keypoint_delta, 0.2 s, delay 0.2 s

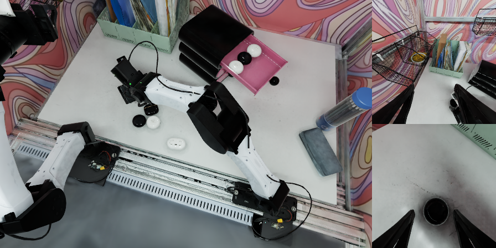R -193 662 431, -33 77 55, 85 0 53, 69. L -330 309 402, 4 27 96, 100 0 -4, 72. Camera 696, 0 92 39, 100 0 0

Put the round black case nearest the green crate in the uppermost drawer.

R500524502496498502505498503 L500500500500500500500500500
